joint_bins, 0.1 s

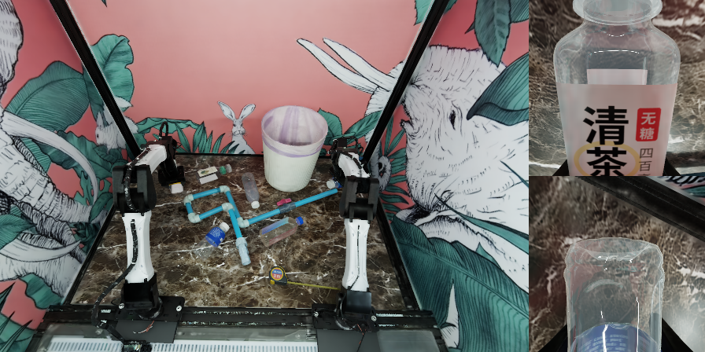R joints -3 148 130 -55 20 54, 557 -394 28, 25 -36 -90, -86 -51 -3, 58. L joints 6 136 115 -63 -2 -12, 480 354 37, 8 3 -100, 31 -95 0, 51. Camera -175 -42 882, 65 1 -76, 4 -100 2

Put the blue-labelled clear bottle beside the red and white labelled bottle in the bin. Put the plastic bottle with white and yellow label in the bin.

127 114 124 129 118 127 100 125 116 123 126 138 139 98
